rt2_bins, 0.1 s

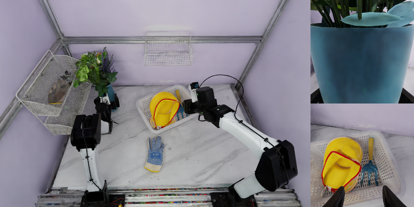R 422 -123 212, 75 26 -61, 27 -96 -8, 60. L 564 348 121, 100 8 -2, 8 -100 -1, 93. Camera -126 63 877, 64 -1 -77, -2 -100 0

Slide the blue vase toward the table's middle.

0 125 128 129 128 128 127 89 126 127 128 128 128 128 0
